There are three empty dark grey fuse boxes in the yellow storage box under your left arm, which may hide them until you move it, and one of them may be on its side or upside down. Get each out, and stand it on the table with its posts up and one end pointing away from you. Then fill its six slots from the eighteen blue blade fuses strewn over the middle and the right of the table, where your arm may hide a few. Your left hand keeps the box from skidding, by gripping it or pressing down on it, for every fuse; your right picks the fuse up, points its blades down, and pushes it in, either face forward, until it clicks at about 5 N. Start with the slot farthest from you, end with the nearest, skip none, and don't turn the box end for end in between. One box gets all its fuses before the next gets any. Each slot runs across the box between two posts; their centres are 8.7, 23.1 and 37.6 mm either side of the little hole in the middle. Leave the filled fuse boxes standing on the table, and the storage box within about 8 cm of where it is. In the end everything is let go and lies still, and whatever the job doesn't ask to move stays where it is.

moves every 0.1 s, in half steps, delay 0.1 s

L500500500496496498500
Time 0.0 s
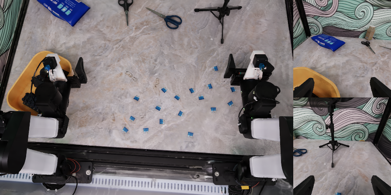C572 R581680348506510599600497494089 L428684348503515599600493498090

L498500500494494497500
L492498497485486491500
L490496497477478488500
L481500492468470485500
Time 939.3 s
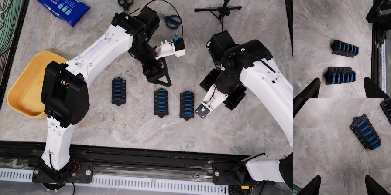C572 R554681311499600495427503569069 L515684330560572464508450414070

L496454496505500489500
L496452498507500489500
L496452498507500489500
L496456498505500491500
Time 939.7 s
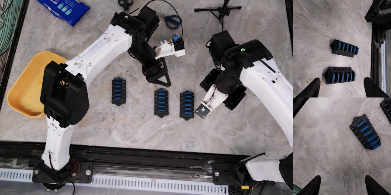C572 R554681311499600495427503569069 L515682330560571465507451413070

L498470498503500494500
L500490498
L502504500
L502506500
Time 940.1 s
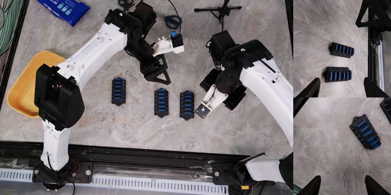C572 R554681311499600495427503569069 L514677330563570466506453412070

L500506500
L500506500
L500506500
L500506500
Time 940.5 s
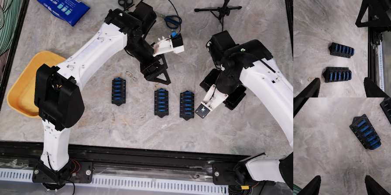C572 R554681311499600495427503569069 L514677330563570466506453412070

L500506500
L502506500
L502504502
L502504502
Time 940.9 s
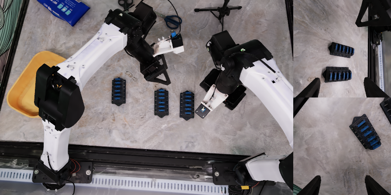C572 R554681311499600495427503569069 L514677330563570466506452412070

L502504502
L502504502
L502504502
hold
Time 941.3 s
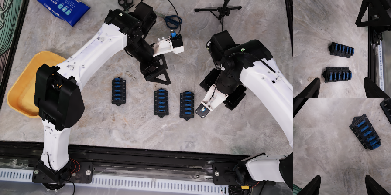C572 R554681311499600495427503569069 L514677330563570466506452412070

L500504502
L500504502
done
